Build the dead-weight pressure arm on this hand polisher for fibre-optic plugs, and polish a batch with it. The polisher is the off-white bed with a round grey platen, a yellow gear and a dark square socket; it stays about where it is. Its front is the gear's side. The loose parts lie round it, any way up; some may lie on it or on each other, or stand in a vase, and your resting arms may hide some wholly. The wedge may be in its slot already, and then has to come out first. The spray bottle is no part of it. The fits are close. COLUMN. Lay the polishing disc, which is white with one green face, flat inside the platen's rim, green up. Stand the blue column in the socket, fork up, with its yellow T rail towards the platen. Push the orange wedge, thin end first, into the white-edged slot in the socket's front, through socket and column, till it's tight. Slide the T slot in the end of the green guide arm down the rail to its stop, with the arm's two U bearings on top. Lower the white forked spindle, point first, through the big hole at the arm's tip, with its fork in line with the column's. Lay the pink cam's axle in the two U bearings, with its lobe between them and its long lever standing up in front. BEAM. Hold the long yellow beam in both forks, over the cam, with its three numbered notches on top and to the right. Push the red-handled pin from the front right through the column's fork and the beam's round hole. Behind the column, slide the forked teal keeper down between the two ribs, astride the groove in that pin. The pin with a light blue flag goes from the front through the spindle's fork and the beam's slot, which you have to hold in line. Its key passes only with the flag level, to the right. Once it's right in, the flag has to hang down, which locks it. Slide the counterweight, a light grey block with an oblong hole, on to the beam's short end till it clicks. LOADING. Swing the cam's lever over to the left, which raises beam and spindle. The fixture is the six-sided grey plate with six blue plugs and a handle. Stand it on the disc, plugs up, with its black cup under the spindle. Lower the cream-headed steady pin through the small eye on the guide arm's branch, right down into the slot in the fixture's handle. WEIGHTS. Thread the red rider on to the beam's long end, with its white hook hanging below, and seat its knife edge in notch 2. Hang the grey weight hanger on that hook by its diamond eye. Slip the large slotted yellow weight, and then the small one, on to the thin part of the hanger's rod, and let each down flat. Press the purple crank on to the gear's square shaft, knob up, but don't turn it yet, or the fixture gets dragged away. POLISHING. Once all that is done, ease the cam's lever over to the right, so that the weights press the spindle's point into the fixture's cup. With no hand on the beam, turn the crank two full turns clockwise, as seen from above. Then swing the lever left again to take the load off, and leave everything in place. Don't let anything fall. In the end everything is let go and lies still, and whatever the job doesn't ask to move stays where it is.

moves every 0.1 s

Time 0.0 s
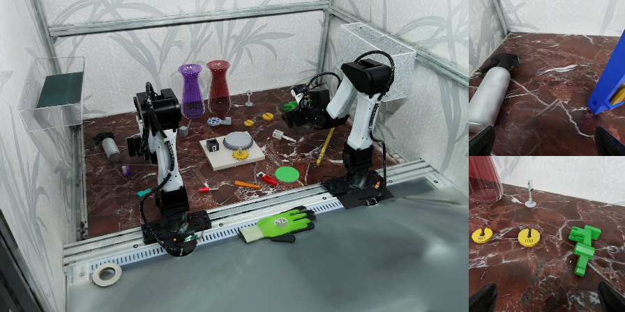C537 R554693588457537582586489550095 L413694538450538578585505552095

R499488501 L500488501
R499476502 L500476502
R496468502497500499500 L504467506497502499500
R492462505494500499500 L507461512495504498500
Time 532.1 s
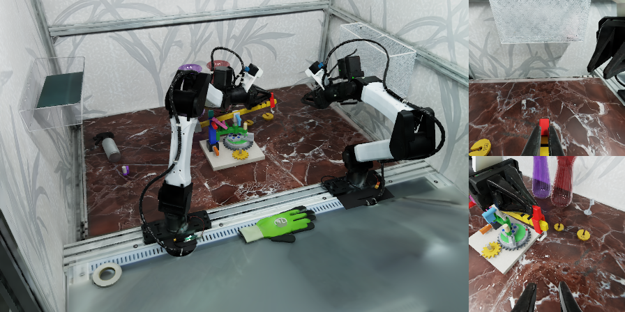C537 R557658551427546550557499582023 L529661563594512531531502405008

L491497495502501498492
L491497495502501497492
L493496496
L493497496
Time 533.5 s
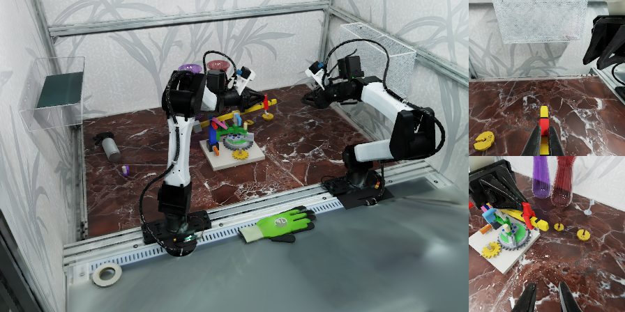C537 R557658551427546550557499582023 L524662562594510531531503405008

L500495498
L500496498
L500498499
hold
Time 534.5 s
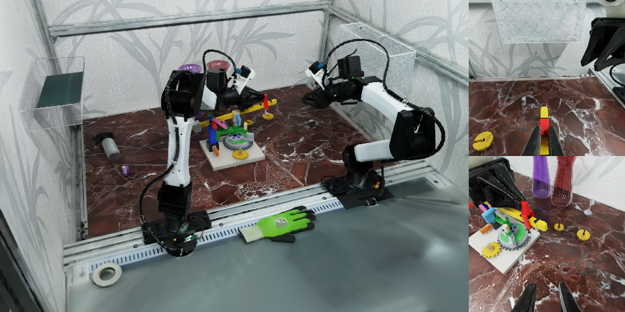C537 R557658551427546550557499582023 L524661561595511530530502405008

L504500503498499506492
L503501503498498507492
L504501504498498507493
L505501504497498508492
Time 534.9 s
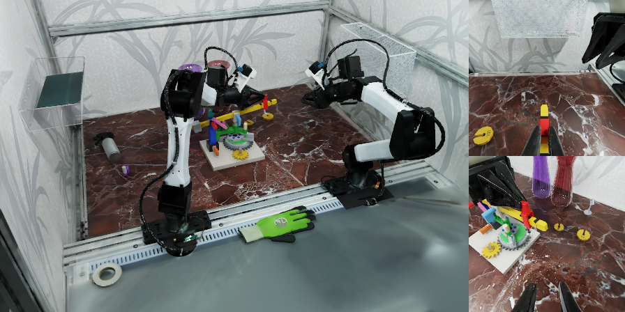C537 R557658551427546550557499582023 L524661561594516530530501405008

L505503504498498507492
L504504503498498507492
L503505503498499507493
L504505503498499507492
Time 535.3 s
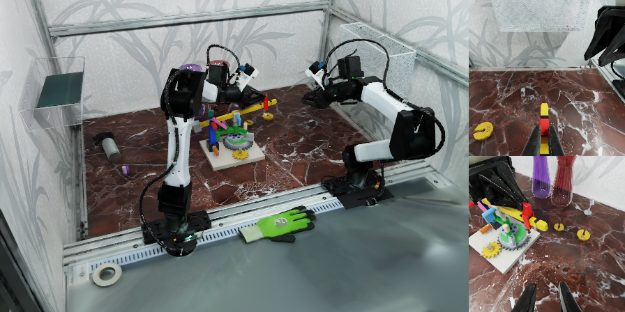C537 R557658551427546550557499582023 L524662562593522530531500405008

L504504503499499506492
L503504503499499505493
L503504502500499504492
L503504502500499503492
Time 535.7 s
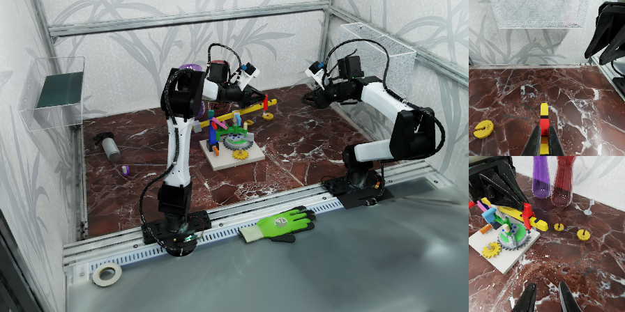C537 R557658551427546550557499582023 L524662562593524529530500405008

L502504503500499503492
L502503502
L501502502
L501502502
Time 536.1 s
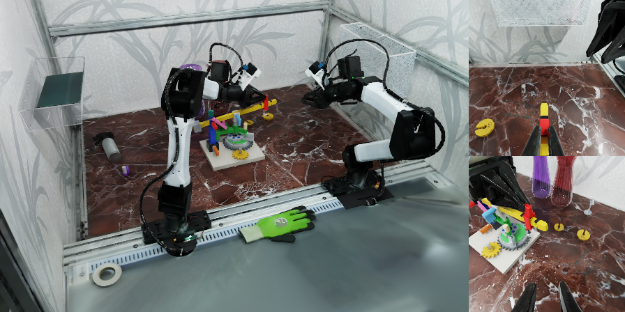C537 R557658551427546550557499582023 L525662562592526530531501405008

L500502501
L500502501
hold
L500502501
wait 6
R494494512500499500509 L500501501500500499517
R489487524500499500509 L500501501500500499517
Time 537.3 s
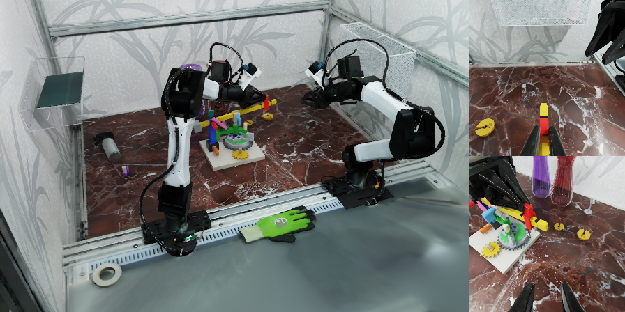C537 R556659552427548550557500582029 L525662562592526530531502405017

R485482536500499500505 L496500500500500500513
R482478542 L493499499
R482477542504499501500 L490498498
R482481543505500501500 L489498496
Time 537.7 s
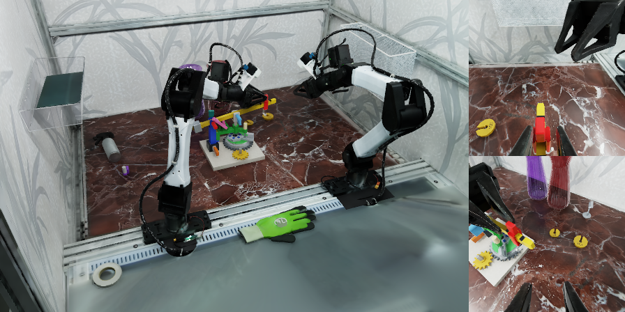C537 R551656565427551547556503583031 L524663562592526530531502405024

R482482543505500501500 L488497496
R482485544505500501500 L489496494
R482489545504500501500 L479491490499498500500
R482493545504500501500 L467485486499495501500
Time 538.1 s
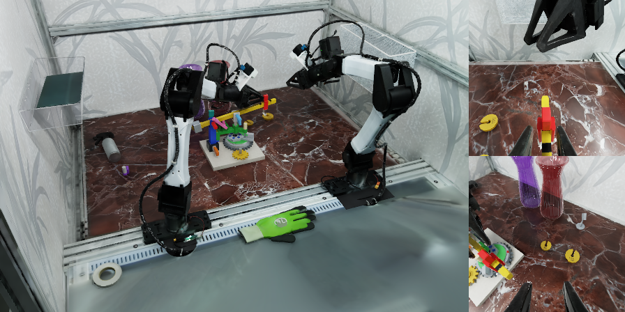C537 R546654579427550547555502583031 L520663562591527532533500405024

R482495544504500501500 L458480483499493501500
R481498543504500501500 L456474482500491501500
R481500543504500501500 L458476480499490502500
R480502543504501501500 L460482478497489503500
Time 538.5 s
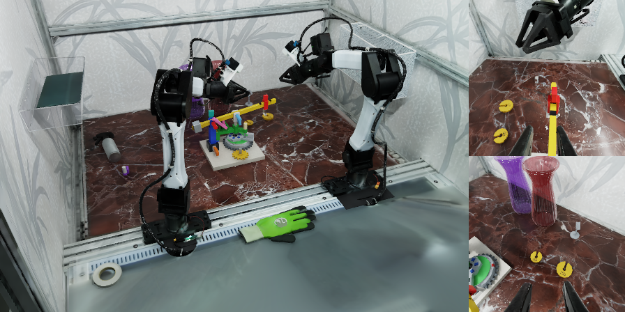C537 R540657592427550546554502584031 L507656559587527541542501409024

R481506543503501501500 L459488477496487503500
R480509542503501501500 L458491476496485504500
R481511541503501501500 L458494476496484504500
R481514540503500501500 L458495475495484504500
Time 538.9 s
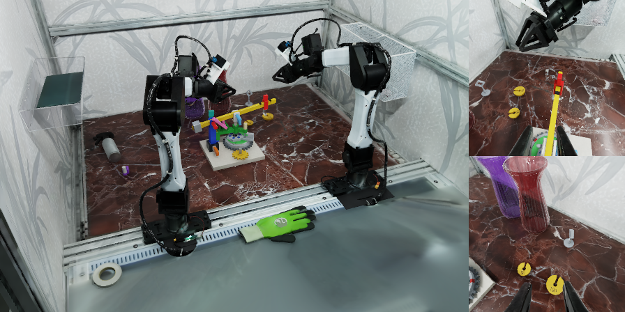C537 R535662604427550546554502584031 L494651553580530552554501416024

R481515539503500500500 L458497473495483503500
R482516538 L459500472494483503500
R481519537 L461504470494483503500
R481523535 L463506469494483503500
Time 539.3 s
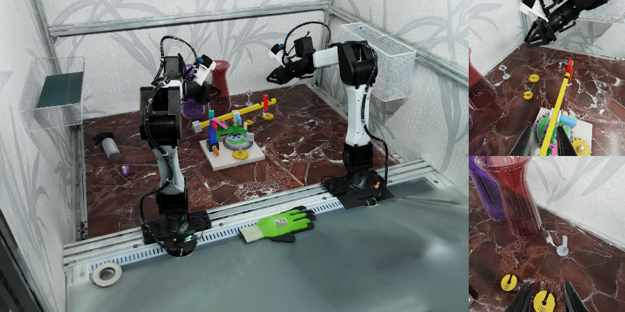C537 R531668614427550546554502584031 L483649547571533562566502425024

R482525534 L464508468493483502500
R482528533 L465511466493482502500
R482528533 L466513466493482502500
R482528532 L468515465493482501500
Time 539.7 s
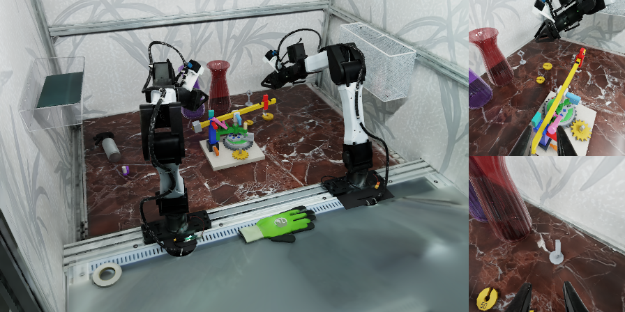C537 R525679624427551546554501584031 L471650536557537574579502439024

R480528530 L469518465492482501500
R478528527 L471520465492482501500
R477525524 L475521468492484501500
R482519518 L482519475493487500500
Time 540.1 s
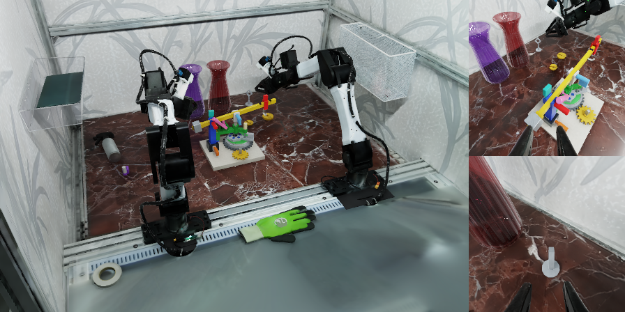C537 R519688632427550546554501584031 L463652527543540581588502452024

R489511512 L485520479494489500500
R495504508 L487520480494490500500
R497500506 L487519481494490500500
R497501506 L489515483495491500500
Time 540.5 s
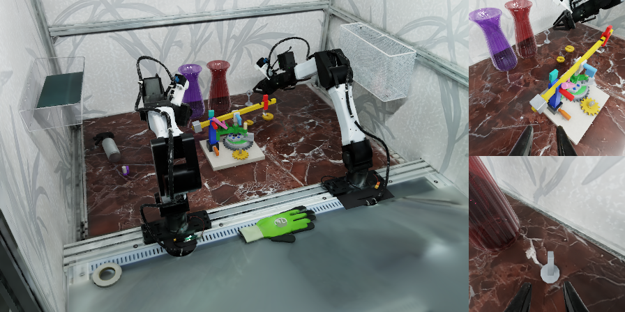C537 R518689633427550546554500584031 L459655522536543583591502460024

R497503505 L491514485496492499500
R497503504 L492515487496493499500
R498504501 L492514488496494499500
R499503500 L492513489496494499500
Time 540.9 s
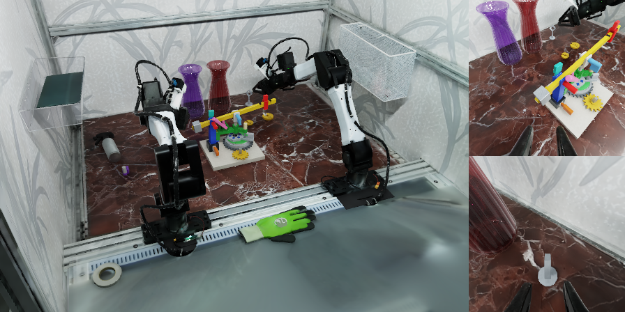C537 R518690634427549548555500584031 L458657519532544584593501464024

L493512488496494499500
L495512489497495500500
L496510491497496500500
L497510494497497499500
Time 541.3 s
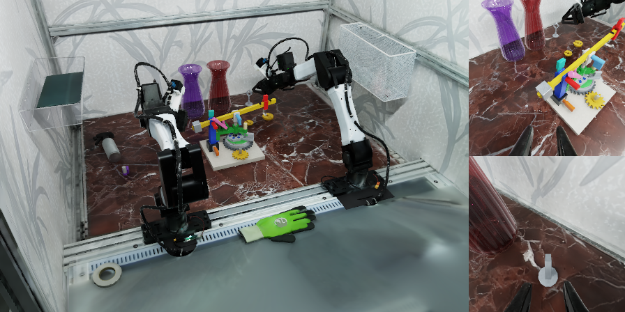C537 R517690634427549548555500584031 L456658517529545584594501467024

L497509495497497499500
L498509495497497499500
L498509495497498499500
L498507496
